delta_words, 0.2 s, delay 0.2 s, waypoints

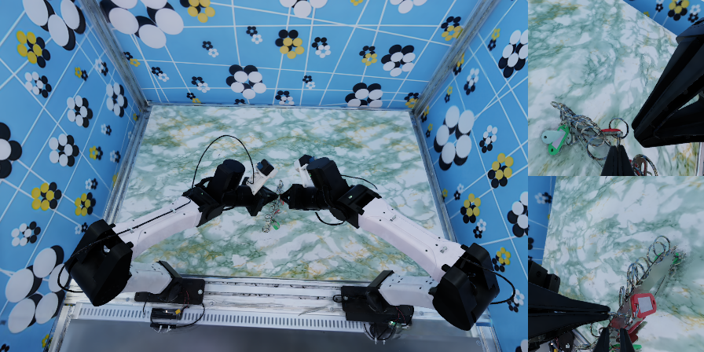R 57 749 358, -63 70 34, 77 61 19, 8. L 21 761 367, 81 53 24, 45 -30 -84, 1. Camera 918, -1 87 50, 100 1 0

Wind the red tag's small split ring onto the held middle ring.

R right 4 down 10 away 8 tipaway 6 cw 7 L near 1 tipnear 5 ccw 4 tipright 1 close 1
